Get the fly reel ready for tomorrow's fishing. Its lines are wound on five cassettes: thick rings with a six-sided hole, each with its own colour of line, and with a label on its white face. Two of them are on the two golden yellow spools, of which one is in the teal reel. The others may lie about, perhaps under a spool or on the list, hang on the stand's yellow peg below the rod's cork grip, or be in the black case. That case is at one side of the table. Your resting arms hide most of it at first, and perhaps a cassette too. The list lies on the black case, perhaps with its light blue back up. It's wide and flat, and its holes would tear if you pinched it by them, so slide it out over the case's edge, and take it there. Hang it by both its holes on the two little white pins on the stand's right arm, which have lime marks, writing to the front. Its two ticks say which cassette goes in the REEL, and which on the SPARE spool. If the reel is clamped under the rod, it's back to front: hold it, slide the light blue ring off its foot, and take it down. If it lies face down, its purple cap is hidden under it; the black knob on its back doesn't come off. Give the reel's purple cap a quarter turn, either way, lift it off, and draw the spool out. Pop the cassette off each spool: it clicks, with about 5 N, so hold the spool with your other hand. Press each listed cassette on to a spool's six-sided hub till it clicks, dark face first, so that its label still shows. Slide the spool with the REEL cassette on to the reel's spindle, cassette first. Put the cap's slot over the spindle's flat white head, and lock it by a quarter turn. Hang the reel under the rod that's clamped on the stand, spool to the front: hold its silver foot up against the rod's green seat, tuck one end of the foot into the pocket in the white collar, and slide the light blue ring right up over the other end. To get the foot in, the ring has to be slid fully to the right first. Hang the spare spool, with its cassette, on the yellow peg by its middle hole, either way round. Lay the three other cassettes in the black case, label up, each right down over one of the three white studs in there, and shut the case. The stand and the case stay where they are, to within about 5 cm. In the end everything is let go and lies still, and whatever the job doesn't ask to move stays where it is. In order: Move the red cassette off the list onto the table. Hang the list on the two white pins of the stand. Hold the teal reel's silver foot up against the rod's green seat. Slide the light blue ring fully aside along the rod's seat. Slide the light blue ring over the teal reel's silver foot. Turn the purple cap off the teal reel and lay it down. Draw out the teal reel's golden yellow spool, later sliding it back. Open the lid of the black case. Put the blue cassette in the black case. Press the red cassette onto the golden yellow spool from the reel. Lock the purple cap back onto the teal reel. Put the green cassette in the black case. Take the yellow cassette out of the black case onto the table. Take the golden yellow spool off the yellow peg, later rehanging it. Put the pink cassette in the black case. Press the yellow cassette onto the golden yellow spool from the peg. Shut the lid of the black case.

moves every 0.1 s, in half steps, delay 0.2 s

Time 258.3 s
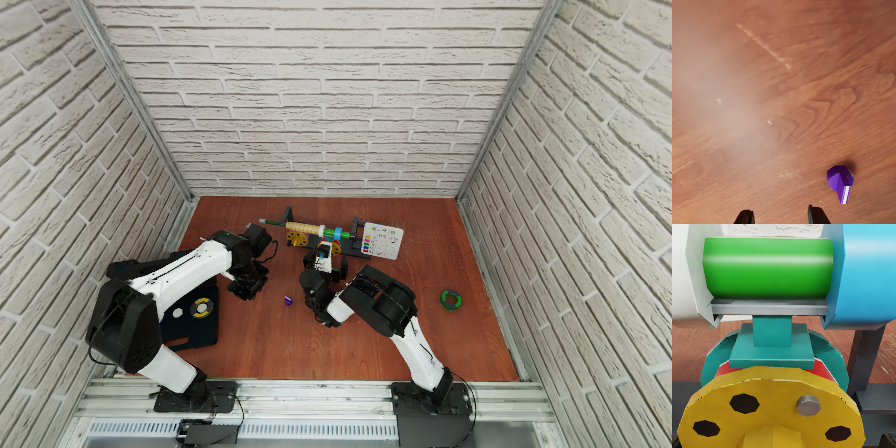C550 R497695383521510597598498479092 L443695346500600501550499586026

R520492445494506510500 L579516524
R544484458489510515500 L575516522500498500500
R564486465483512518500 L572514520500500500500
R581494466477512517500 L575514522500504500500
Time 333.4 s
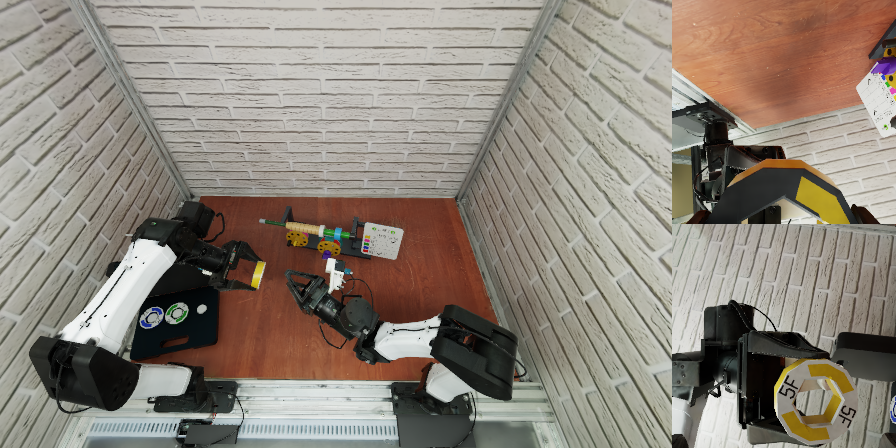C550 R472653337419479555489597521092 L453657341573568502514482597066

L535460511504504477500
L535460511506504478500
L533460511506504478500
L531462510506504478500
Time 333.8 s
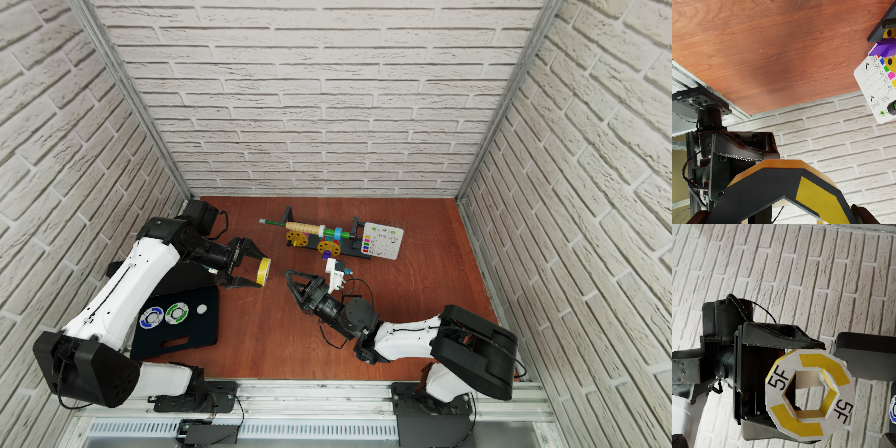C550 R472653337419480555489597521092 L457656343577564502513482598066

L525466509506504481500
L521468507507504483500
L518472505505504487500
L517472503505504487500
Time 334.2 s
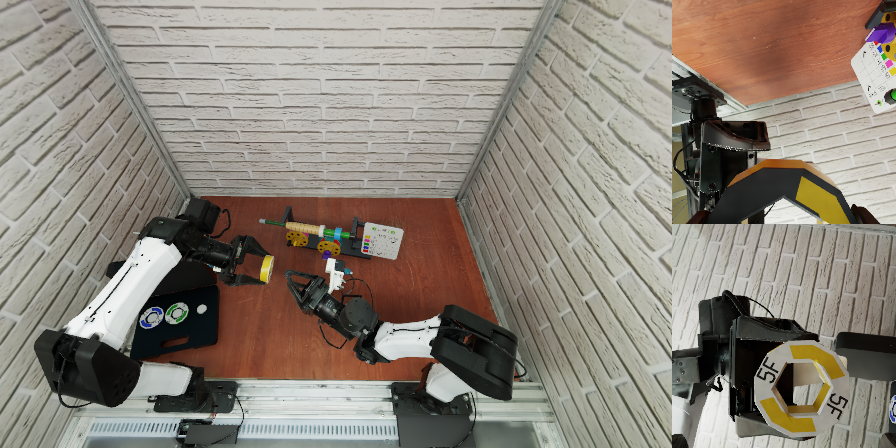C550 R472653337419480555489597521092 L458654344579561502512481597066

L515474502505504487500
L515474502505504487500
L512476502504504489500
L508480502504504493500
